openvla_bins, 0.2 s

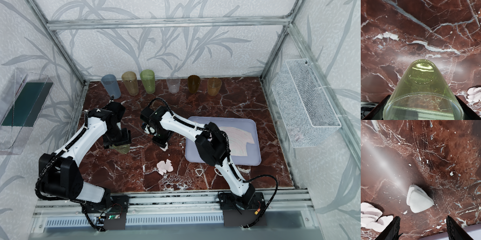R -78 108 987, 1 51 86, 46 -77 44, 58. L -277 116 916, 1 52 85, 97 -21 12, 72. Camera 963, -1 -51 -86

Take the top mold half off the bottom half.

128 130 131 128 128 128 158 128 128 128 128 128 128 139
